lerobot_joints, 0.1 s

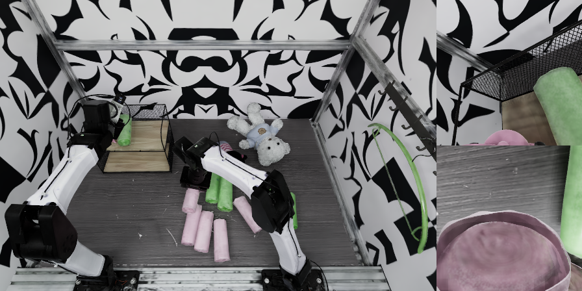R joints 48 121 110 -72 -5 55, 290 31 111, 2 17 -99, -13 -98 -17, 38. L joints -2 90 80 -18 -20 32, 483 339 282, 84 30 -45, -4 -79 -61, 34. Camera -127 -44 899, 62 -2 -79, -1 -100 2
{"right_j1.pos": 47.7, "right_j2.pos": 121.2, "right_j3.pos": 110.2, "right_j4.pos": -72.0, "right_j5.pos": -5.4, "right_j6.pos": 55.4, "right_grip.pos": 44, "left_j1.pos": -2.3, "left_j2.pos": 90.3, "left_j3.pos": 80.5, "left_j4.pos": -17.7, "left_j5.pos": -20.0, "left_j6.pos": 31.7, "left_grip.pos": 39}

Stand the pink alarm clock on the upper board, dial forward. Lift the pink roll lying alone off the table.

{"right_j1.pos": 45.5, "right_j2.pos": 118.9, "right_j3.pos": 109.4, "right_j4.pos": -69.8, "right_j5.pos": -6.3, "right_j6.pos": 60.4, "right_grip.pos": 0, "left_j1.pos": -2.2, "left_j2.pos": 90.3, "left_j3.pos": 81.3, "left_j4.pos": -16.2, "left_j5.pos": -20.3, "left_j6.pos": 31.3, "left_grip.pos": 0}
